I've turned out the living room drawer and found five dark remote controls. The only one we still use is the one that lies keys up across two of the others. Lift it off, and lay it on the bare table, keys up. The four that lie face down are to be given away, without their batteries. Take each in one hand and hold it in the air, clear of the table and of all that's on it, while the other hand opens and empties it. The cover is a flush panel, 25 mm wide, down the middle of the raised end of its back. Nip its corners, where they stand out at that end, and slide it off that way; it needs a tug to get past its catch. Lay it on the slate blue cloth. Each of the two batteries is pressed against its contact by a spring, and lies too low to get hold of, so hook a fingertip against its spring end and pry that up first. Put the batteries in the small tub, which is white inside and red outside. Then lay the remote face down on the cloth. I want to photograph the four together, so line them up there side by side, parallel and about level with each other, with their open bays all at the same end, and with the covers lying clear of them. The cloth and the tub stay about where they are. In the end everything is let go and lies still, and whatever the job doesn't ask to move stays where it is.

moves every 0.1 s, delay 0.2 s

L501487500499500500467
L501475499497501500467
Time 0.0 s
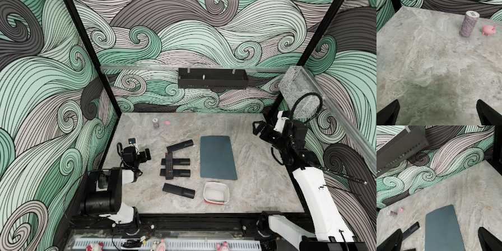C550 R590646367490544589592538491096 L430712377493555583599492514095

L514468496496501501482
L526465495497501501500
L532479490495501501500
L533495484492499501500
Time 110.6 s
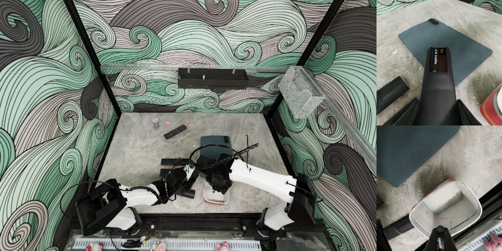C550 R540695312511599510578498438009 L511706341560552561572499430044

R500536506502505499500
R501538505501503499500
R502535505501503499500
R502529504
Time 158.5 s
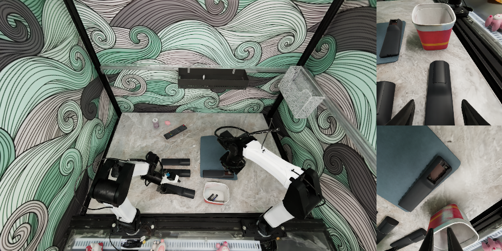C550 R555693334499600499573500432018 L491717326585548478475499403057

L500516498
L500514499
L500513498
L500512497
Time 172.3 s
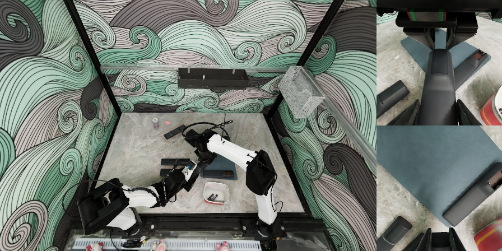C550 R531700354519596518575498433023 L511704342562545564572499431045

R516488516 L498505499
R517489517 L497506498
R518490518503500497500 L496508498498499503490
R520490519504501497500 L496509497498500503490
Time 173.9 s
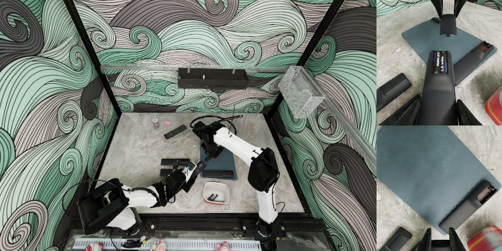C550 R539696360522596516574495433023 L509708341558551564573502432045

R495499501 L506490502503501495490
R498499501 L505493501502501497490
L503497500
L502500499
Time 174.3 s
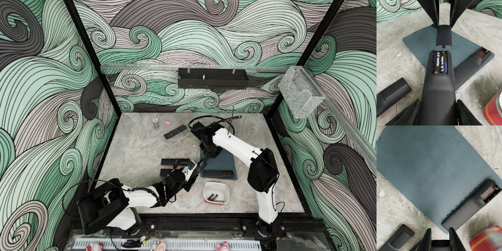C550 R537696360520596519575497434023 L510705342560546565573501432045

hold
L501502499
R501500498
hold
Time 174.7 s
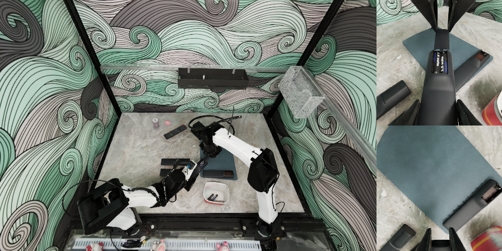C550 R537696360520596519575498434023 L511704342561545565573500432045

hold
hold
R504500505
R509498510
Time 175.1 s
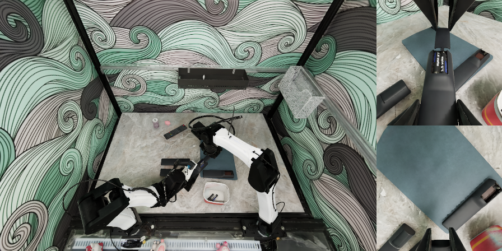C550 R537696360519596519575498434023 L511705342561546565573500432045

R512498513
R513497514
R512501523502494499500
R511504530503489498500
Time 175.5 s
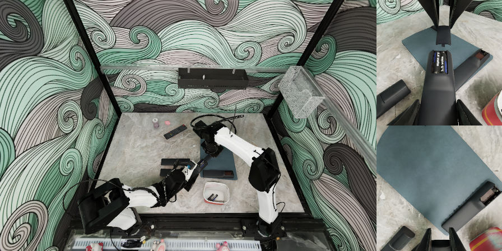C550 R540696362520596518574497433023 L511705342561546565573500432045

R513509540504484497500
R515513546505481496500
R513516543505481495500
R512521545504480494500
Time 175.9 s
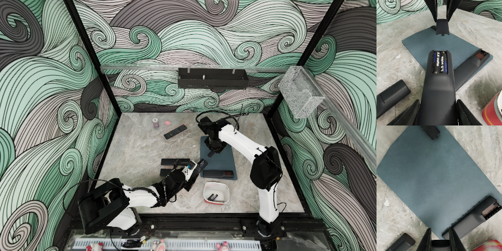C550 R545695370517596522581500441023 L511705342561546565573500432045

R513524546504479493500
R512525542503481494500
R514523545505481494500
R514522547505480495500
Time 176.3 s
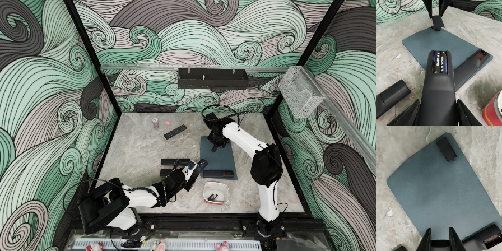C550 R550699382515595528590499456023 L511705342561546565573500432044

R511522543505481495500
R511524545505480496500
R510523547505479497500
R507521545505481498500
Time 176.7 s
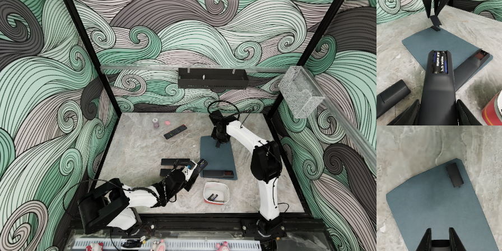C550 R556703393513593534596497471023 L511705342561546565573500432044

R507522546506480499500
R505521544506481500500
R503519542506482500500
R501516536506485500500
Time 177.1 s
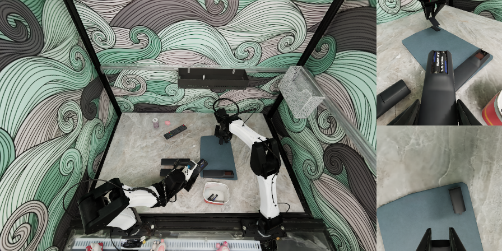C550 R562708403508592539599496488023 L511705342561546565573500432044

R498518527505488501500
R496519520504491501500
R495522517504494501500
R497526513502495501500
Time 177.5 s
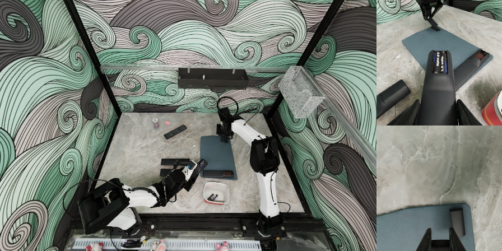C550 R563711410504590543600496499023 L511705342561546565573500432044

R499528510501496500500
R500526510501497500500
R500524511
R500524511
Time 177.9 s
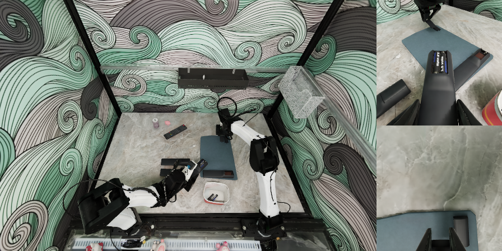C550 R563714411502590544600496503023 L511705342561546565573500432044

R500523510501498501500
R500521508
R501519507
R500517507
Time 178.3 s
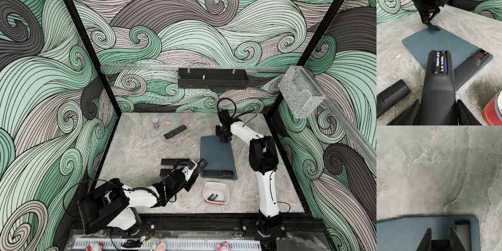C550 R563716412501589545600497504023 L511705342561546565573500432044

R500516507
R500516507
R500514505
R500508504
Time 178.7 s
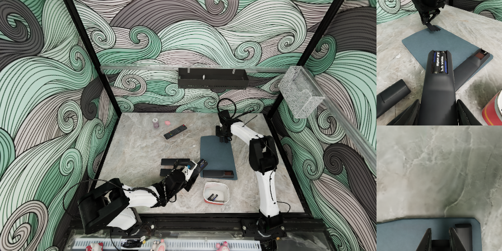C550 R563719413501589545600497505023 L511705342561546565573500432044

R499500503
R499498502
hold
hold
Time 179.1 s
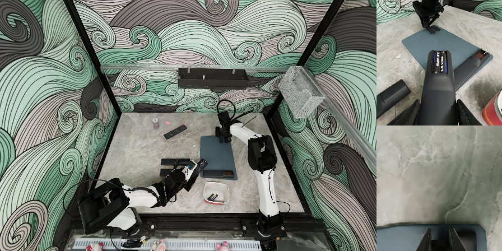C550 R563721414500589545600497505023 L511705342561546565573500432044

hold
R500500500500500500514
R500500500500500500506
hold
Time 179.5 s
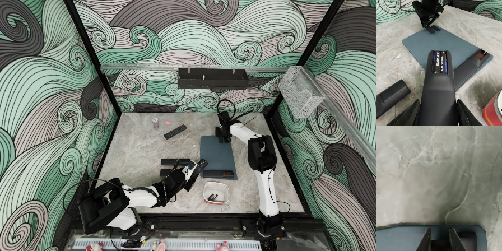C550 R563721414500589545600497505027 L511705342561546565573500432044

R500500500500500500495
hold
hold
hold
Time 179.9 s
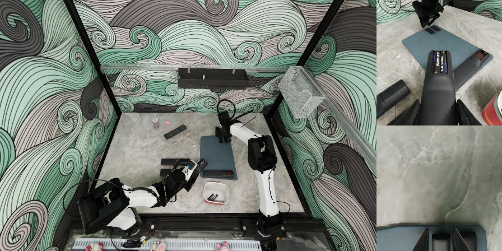C550 R563721414500589545600497505029 L511705342561546565573500432044

R500496500
R500493501
R500486501
R500479501
R500472500
R501466499
R497464489499497500500
R492462481498494501500
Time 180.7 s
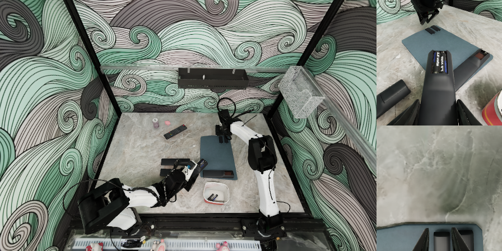C550 R562716415500589545600497505029 L511705342561546565573500432044

R486465468498489503500
R480464460498486504500
R476465455499483505500
R470467456500482505500
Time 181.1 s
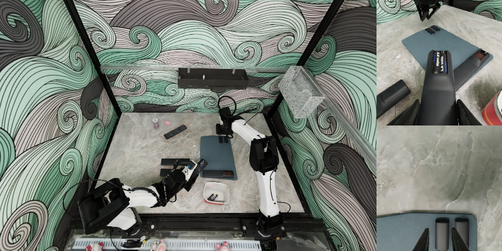C550 R562711409496591542599499511029 L511705342561546565573500432044

R468471456499481506500
R469473457499481506500
R477477470500486505500
R478478468500486504500
